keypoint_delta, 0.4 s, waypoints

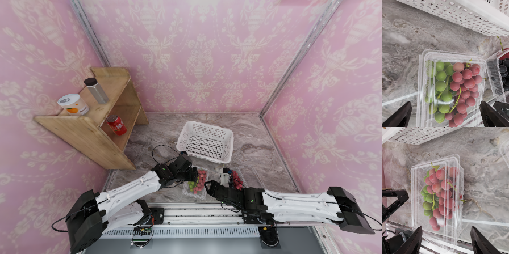R 104 702 171, -49 72 49, 76 63 -15, 63. L -5 701 234, 44 85 28, 90 -42 -15, 87. Camera 798, 0 77 63, 100 0 0

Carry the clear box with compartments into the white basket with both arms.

R500500500497497501503502500 L502498503507492502501499508
